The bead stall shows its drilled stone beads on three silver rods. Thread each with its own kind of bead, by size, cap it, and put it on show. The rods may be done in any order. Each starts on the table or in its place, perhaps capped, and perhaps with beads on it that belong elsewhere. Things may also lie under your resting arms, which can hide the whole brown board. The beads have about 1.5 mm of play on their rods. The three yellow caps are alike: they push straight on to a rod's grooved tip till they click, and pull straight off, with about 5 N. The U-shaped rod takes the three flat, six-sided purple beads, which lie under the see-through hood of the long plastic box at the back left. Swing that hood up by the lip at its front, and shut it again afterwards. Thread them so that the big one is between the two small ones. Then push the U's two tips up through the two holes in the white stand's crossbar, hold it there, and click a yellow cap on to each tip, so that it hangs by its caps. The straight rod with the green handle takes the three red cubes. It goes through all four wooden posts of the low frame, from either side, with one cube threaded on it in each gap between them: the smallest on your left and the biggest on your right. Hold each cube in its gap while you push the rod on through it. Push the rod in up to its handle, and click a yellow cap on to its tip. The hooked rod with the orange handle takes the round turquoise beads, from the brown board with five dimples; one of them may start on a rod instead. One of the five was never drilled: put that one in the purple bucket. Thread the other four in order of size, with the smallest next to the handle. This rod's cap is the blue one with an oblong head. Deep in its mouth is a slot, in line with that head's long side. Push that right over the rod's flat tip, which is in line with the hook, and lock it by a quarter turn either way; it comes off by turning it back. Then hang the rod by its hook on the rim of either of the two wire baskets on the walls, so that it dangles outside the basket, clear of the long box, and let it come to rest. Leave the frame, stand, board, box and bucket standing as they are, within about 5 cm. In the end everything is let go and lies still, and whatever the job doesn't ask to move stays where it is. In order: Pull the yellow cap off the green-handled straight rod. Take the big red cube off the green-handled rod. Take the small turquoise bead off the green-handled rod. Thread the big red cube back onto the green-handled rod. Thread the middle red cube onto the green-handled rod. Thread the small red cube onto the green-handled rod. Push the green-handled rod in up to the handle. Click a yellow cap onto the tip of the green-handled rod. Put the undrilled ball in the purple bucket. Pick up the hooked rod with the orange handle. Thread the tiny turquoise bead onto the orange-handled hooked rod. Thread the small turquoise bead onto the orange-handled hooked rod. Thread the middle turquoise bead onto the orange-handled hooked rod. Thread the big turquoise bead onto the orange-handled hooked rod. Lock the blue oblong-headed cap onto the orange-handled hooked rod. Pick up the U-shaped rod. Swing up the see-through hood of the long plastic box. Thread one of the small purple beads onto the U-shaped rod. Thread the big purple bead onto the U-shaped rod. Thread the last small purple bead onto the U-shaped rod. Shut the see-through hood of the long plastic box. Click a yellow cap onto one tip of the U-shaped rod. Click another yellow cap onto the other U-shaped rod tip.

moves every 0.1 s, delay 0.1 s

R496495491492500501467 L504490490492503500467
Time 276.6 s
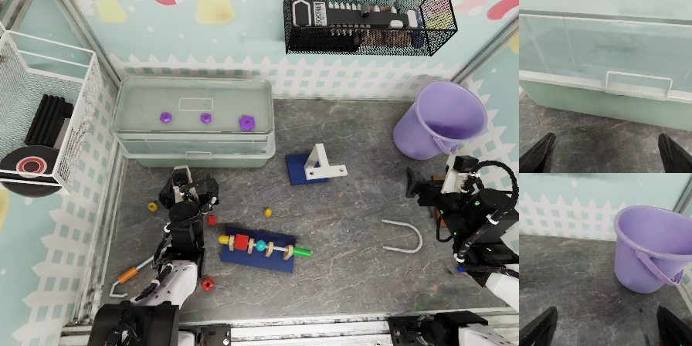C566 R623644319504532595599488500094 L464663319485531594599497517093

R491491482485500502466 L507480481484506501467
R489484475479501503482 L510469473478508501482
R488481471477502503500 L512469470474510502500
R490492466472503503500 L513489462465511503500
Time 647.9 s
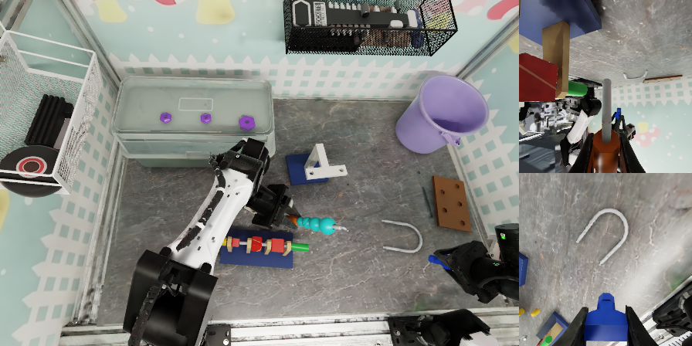C566 R616648261496594533554529421033 L534653284576558471541492591018

R472473506506501502490
R463468507508499502490
R448459509510493504490
R446456511511494505490
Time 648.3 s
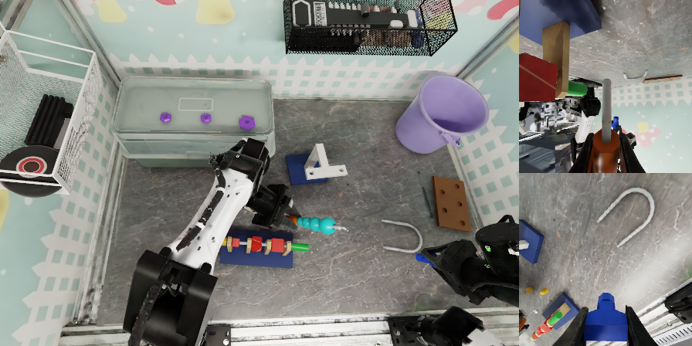C566 R601640262489593536562535430033 L534653284576558471541492591018

R449456512511495505490
R449455512512494505490
R448454512513492506490
R448453512514490507490
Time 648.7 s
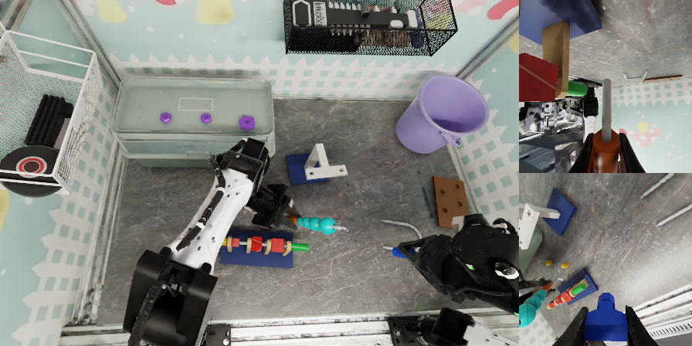C566 R582629264480590540570541442033 L534653284576558471541492591018

R450450513515488508490
R451448514516485508490
R461450514516484507490
R469453513516483507490
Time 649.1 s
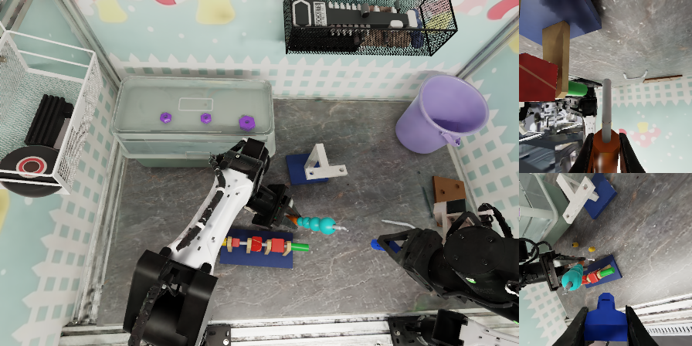C566 R566616266468583545574552457033 L534653284576558471541492591018

R480469510512488505490
R486483507508492504490
R488494505505495503490
R488497505504497503490
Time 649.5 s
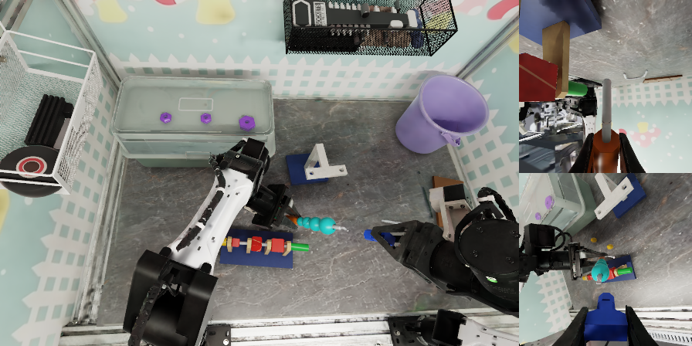C566 R560609269460578548577557470033 L534653284576558471541492591018

R489500505503498503490
R489501505503499503490
R490498505502499503490
R492496504503499503490
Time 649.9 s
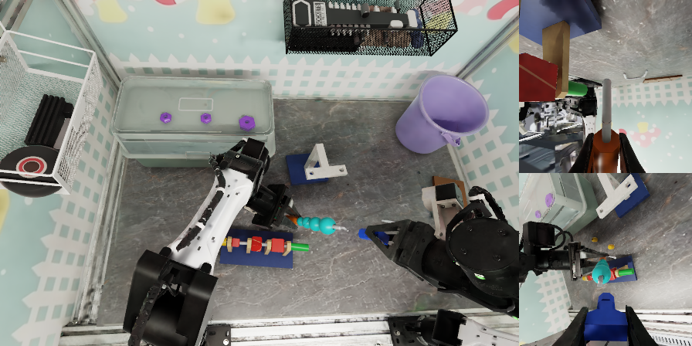C566 R559611269460578548577557472033 L534653284576558471541492591018

R493493503503499503490
R494492502503499503490
R495493502502499503490
R495493502503499503490
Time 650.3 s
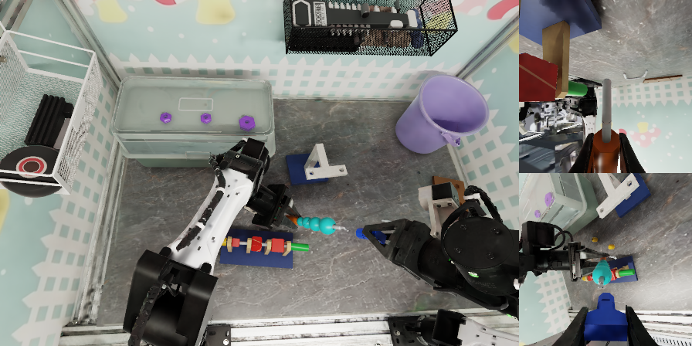C566 R558611270460578548577557472033 L534653284576558471541492591018

R496493502502499503490
R497494501
R499496501
R499497499
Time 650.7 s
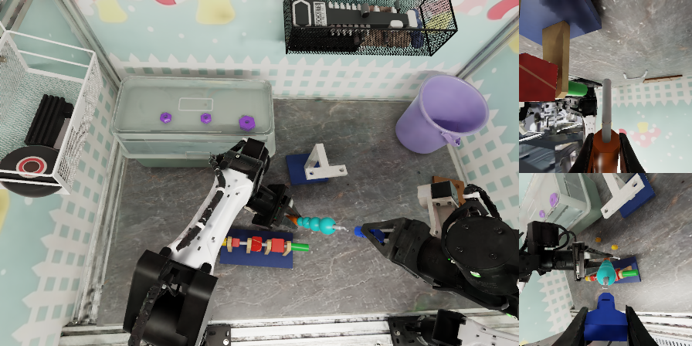C566 R557611270458576549576559473033 L534653284576558471541492591018

R499497499
R500497499
R501498500
R501498500
R501498500
R500498499
hold
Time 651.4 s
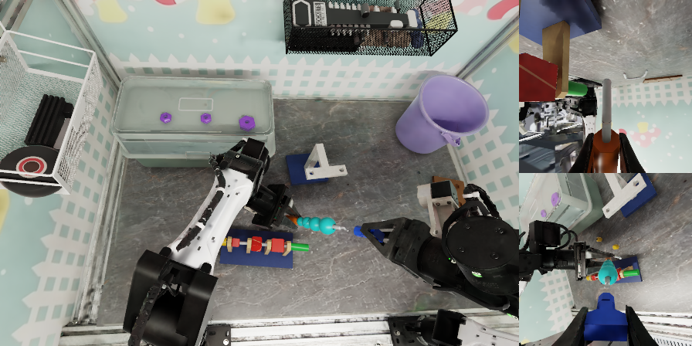C566 R557610270457576549576560474033 L534653284576558471541492591018

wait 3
R499504501501501499490
R498506501501502499490
R497508503501503498490
R496511503501504498490
R496514505501504498490
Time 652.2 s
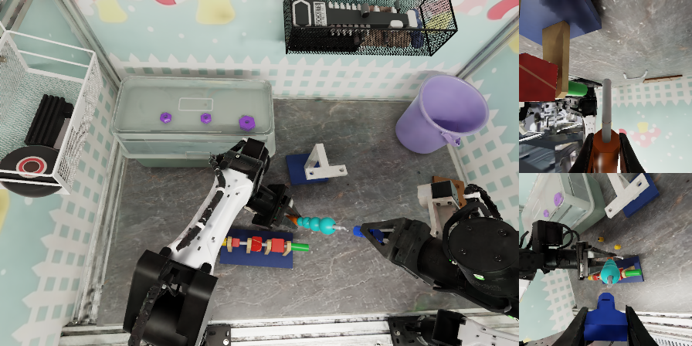C566 R556609270457575550575560474033 L534653284576558471541492591018

R496516506501504498490
R496514506500503498490
R497510505500503498490
R498508504
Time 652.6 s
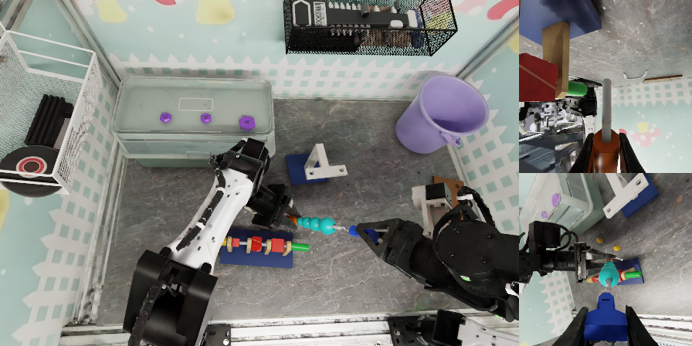C566 R555612271458575551575560473033 L534653284576558471541492591018

R498509504500502498490
R498509504
R498509504500502498490
R499509503500502498490
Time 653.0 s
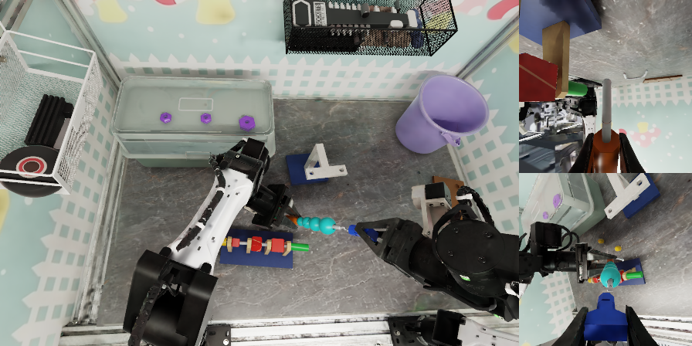C566 R555612271458575551575561473033 L534653284576558471541492591018

R500506502
R500503501
hold
R499502501
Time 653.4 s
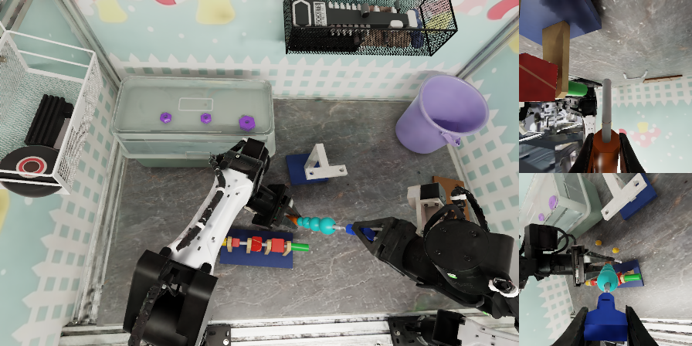C566 R555614272460575552575559472033 L534653284576558471541492591018

R497505501
R497506501
R496506502
R495506503
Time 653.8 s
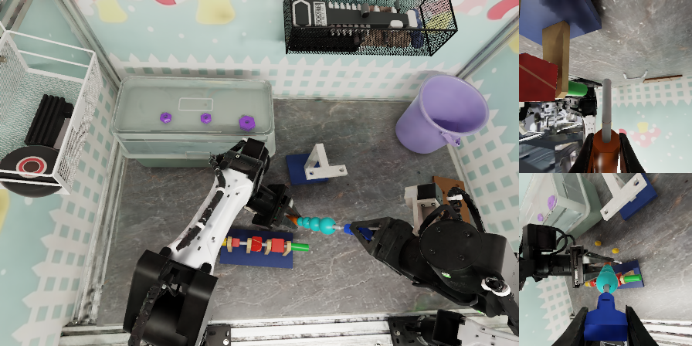C566 R554615272460576552576559472033 L534653284576558471541492591018

R496505503
R497503502
R499501501
hold
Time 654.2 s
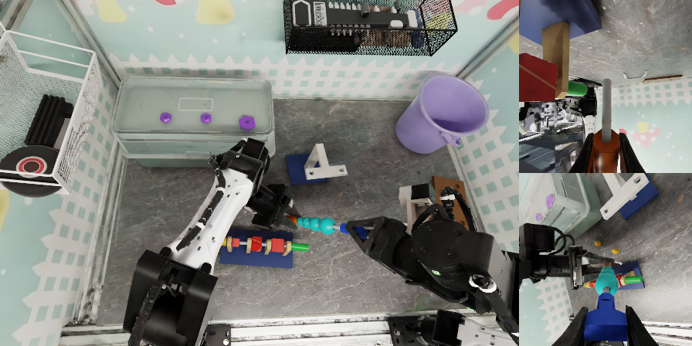C566 R553617273460576552576559472033 L534653284576558471541492591018

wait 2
R498503501
R497505502
R496506503
R495507503
R495507503
